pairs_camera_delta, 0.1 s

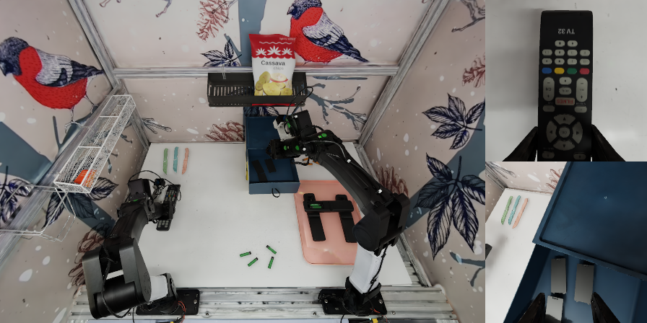R 114 -40 831, -43 6 90, 90 -10 43, 47. L -299 193 883, 10 21 97, 99 -3 -10, 48. Camera 880, -1 -64 -77

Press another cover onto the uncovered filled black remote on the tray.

R: position x=+6 y=+18 z=+17 rotation rx=-3.0 ry=+6.7 rz=-2.9 grip=-1 | L: position x=-13 y=+16 z=+27 rotation rx=-1.2 ry=-4.1 rz=+1.4 grip=-18
